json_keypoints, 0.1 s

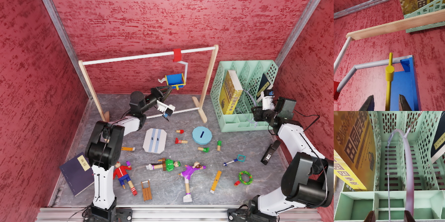R 450 -394 214, 83 5 -56, 6 -100 0, 29. L 514 49 287, 57 -80 17, 31 2 -95, 29. Camera -119 73 890, 63 -1 -77, 0 -100 2
{"right": {"points": [350.4, -400.6, 281.6, 448.1, -369.5, 214.5, 451.2, -418.8, 214.3]}, "left": {"points": [445.3, 145.2, 266.9, 521.4, 49.4, 263.7, 506.4, 48.3, 310.1]}}

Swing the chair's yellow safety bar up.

{"right": {"points": [350.4, -400.6, 281.7, 448.0, -369.1, 214.5, 451.1, -419.1, 214.4]}, "left": {"points": [453.9, 148.1, 278.5, 529.8, 52.1, 274.9, 515.4, 51.1, 321.0]}}
